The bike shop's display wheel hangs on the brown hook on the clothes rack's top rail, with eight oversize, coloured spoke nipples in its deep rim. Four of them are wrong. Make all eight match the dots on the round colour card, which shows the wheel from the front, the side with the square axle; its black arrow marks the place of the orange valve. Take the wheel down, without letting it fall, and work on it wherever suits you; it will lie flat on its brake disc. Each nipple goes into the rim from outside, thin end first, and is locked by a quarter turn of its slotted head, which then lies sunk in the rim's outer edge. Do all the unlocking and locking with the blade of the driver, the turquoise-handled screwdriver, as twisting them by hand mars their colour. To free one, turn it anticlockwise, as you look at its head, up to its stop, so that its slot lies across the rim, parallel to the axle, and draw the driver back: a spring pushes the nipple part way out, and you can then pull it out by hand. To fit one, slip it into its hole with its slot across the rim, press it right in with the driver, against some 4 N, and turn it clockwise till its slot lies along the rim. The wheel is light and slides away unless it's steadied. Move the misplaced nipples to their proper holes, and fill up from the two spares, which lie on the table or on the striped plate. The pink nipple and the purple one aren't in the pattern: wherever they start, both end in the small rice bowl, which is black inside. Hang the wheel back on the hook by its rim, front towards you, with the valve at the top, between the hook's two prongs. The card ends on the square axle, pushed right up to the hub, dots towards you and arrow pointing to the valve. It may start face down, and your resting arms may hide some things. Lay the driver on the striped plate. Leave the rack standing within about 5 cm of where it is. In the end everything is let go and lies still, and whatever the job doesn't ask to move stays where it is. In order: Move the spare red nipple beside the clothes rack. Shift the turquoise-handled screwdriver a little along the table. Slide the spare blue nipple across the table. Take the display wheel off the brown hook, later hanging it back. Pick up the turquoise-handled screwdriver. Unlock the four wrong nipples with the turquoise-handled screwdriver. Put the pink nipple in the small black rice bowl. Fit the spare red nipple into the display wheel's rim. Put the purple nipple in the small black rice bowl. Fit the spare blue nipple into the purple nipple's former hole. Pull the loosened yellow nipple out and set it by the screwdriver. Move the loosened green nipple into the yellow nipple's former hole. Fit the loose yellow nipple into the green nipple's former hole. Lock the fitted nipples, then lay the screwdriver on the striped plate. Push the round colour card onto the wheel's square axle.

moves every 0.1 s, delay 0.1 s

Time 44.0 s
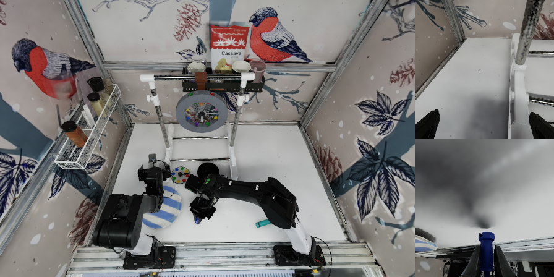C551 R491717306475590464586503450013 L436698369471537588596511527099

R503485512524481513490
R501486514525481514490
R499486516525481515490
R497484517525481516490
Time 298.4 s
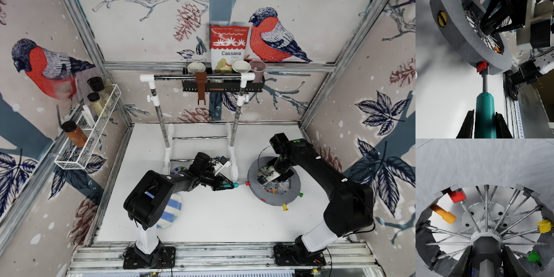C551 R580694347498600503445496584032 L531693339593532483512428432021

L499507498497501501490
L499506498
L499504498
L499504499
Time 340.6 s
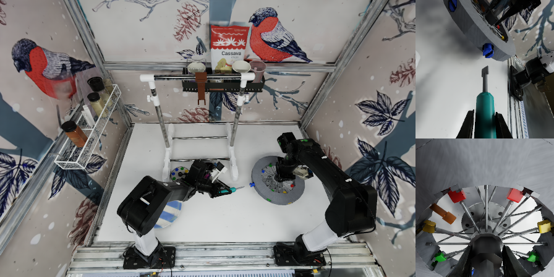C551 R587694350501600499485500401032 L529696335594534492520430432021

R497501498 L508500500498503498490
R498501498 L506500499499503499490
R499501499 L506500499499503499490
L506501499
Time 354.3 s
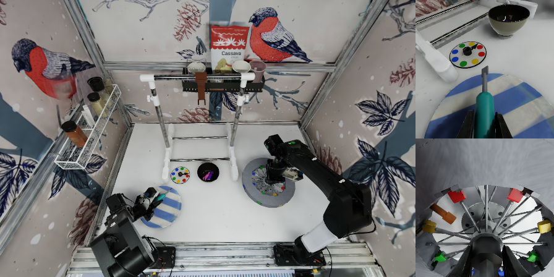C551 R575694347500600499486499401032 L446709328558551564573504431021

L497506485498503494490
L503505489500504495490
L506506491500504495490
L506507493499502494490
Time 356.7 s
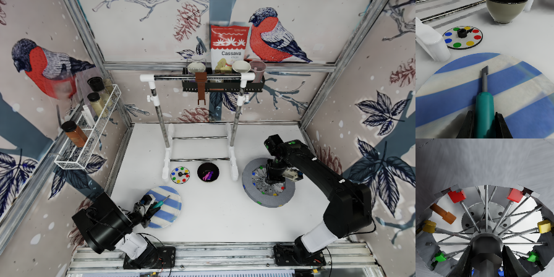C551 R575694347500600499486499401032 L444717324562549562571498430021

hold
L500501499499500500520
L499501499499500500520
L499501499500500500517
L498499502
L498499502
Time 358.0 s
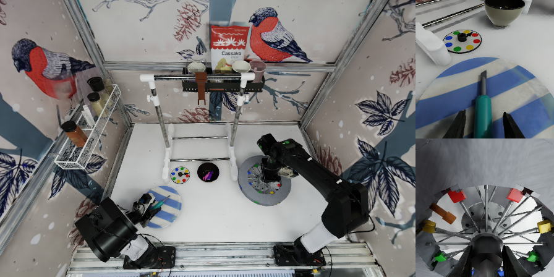C551 R567690349506600507499507400032 L444711324561550562571501430039

R479478518516487480490 L500465511501488498500
R482478519517487479490 L497470517502482497500
R483477520518487479490 L495475523503477497506
R483476521519487478490 L491477527504474497506
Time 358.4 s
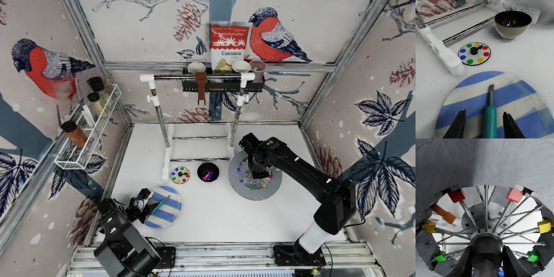C551 R556684354517596523517520403032 L445702326551550570579504439041

R482474522519486478490 L486475532505471498506
R481472523520485477490 L482472536506470498500
R482471524521485477490 L479470537507468499505
R482470524521485477490 L477468537509467500500
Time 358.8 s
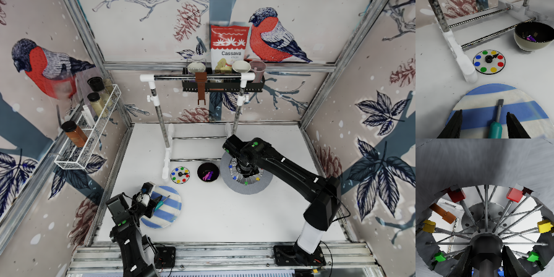C551 R545678358526588539535529411032 L445697333534549580591505458048

R482469525522485476490 L476467536510466501505
R481467526523484476490 L474464536511465502500
R480465526523484476490 L473462536513464503500
R478463527524484476490 L471457536514464503500
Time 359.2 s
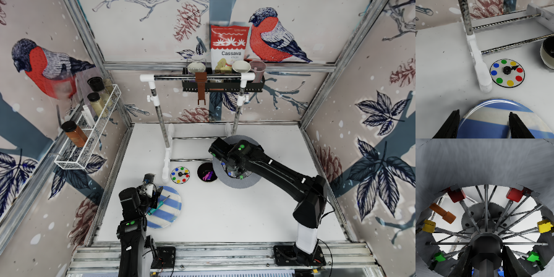C551 R537673362531577556555533423032 L444695341512551585598507482053

R476461528525484477490 L471450537517463504505
R474460528526484478490 L471444538519463504505
R473458528527484478490 L474446533520468504500
R471456528528485479490 L476449527519472502500
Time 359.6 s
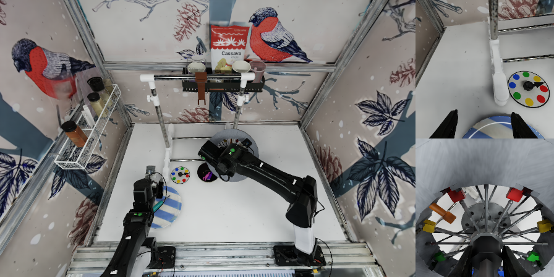C551 R527667367530563572575531441032 L441691349487550586599513508057

R469454528529485480490 L481456519518480501500
R469455527529486480490 L486459514517487500500
R469456525528487480490 L492464512516492499500
R470452523528488482490 L496467511514495499500
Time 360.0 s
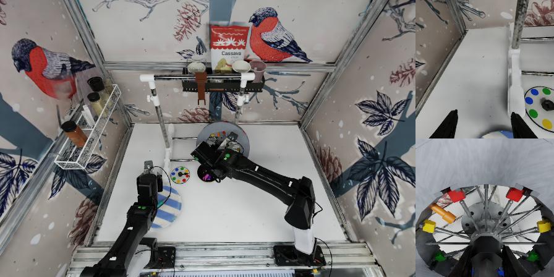C551 R516662374522545586591523465032 L436689351473547584596515523057

R469445522530488485490 L498468511514497499500
R470441521530489487490 L499469511513498499500
R471437518529489490490 L500471511512499499500
R473434516529490493490 L500477508510499499500
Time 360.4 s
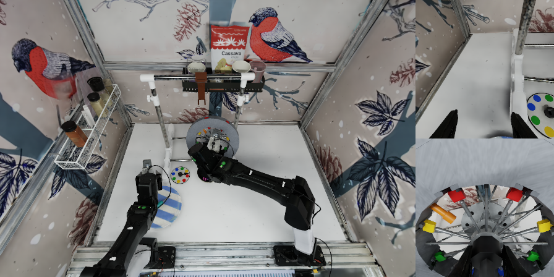C551 R504657380510526596599507488032 L435684352470542586596514526057

R482444511524494498490 L501485505507500499500
R484455510520495499490 L501492502504500499500
R484465510516495499490 L501498501
R487471508513495502490
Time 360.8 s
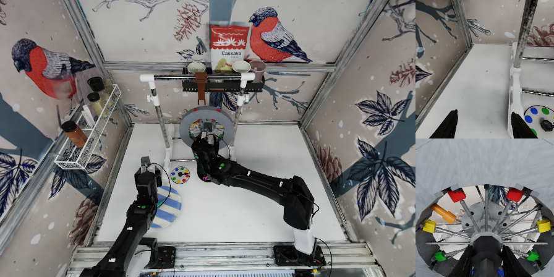C551 R498647383504511599600498497032 L435680354470536588595511528057

R490471509512496504490 L500502499
R493465510512497507490 L500503499
R496462512512498510490 L500503499
R499461513511500512490 L500503499
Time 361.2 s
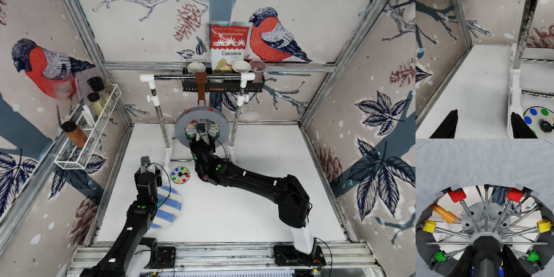C551 R494649385499509600599490502032 L435680354470536589596511528057

R500462510510500513490 L500503499
R500464508510500513490 L500503499
R500466507509500513490 L500503499
R500468507509500512490 L500503499
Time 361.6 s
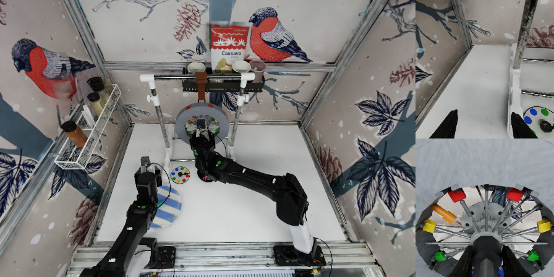C551 R495647388499508600600491502032 L435680354470536589596511528057

R499469507509500512490 L500503499
R501470507509500511490 L500503499
R501470505508501511490 L500502499
R501469503508500511490 L501502499
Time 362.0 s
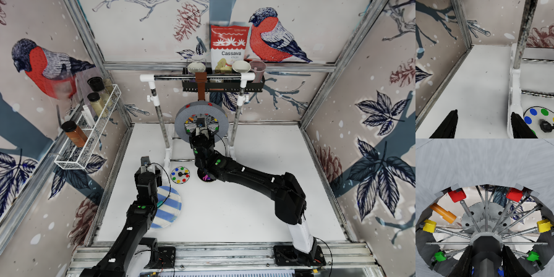C551 R494647390499507600600491502032 L435680354470536589596511528057

R501469502508500511490 L501502499
R501470501508500511490
R501470501508500511490
R501470501509501511490
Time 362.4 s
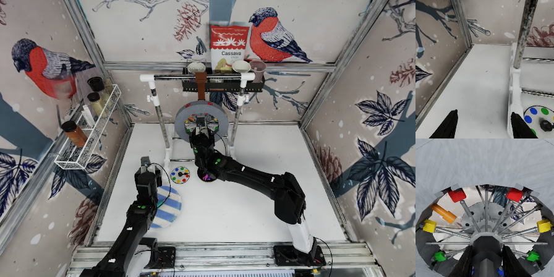C551 R494646390498507600600492502032 L435680354470536588596511527057

R501471500508501511490
R502474500508501511490
R502479500507501509490
R502484500505501507490
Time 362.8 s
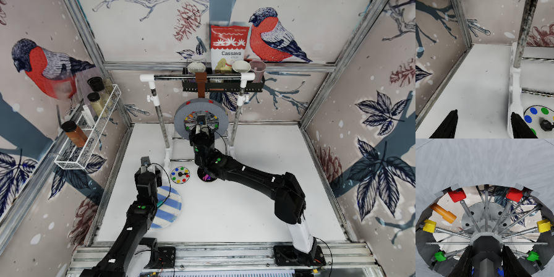C551 R494642390498503600600497502032 L435680354470536588596511527057

R502488500504501505490
R502492500502501504490
R502494500
R502497499
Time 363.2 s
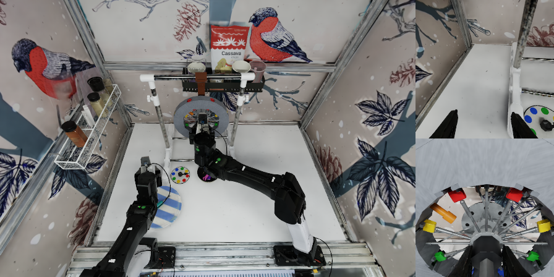C551 R494639390499500600600501501032 L435680354470536588596511527057

R501498500
hold
hold
hold
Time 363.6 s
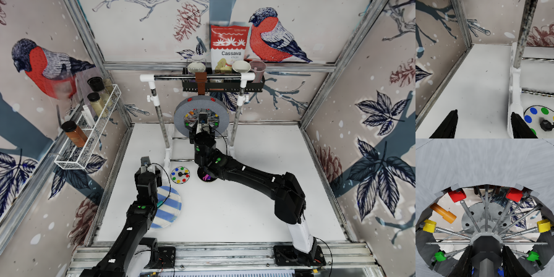C551 R494639390499500600600501501032 L435680354470536588596511527057

hold
hold
R500500499500499514490
R500501499499499529490
R500501499499499542490
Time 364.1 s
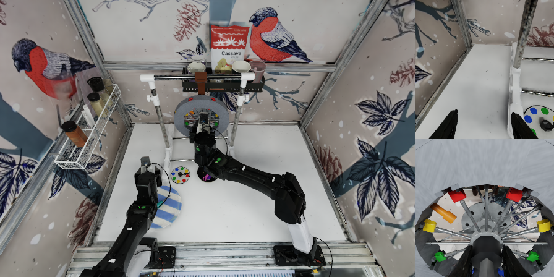C551 R494639390499500600599511501032 L435680354470536588596511527057

R500501499499499548490
R500501499499499551490
R500501499499499553490
R500501499499499539490
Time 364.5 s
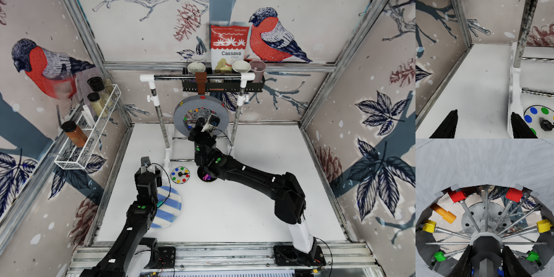C551 R495638390500501600583555500032 L435680353470537588596511527057

R500501499500499524490
R500502499500499512490
R500502499500499505490
R499502499
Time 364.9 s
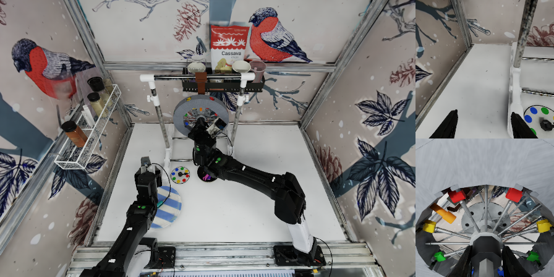C551 R495638391500502600570571499032 L435680353470537588596511527057

R500502499
R499502499
R500503499
R500503499
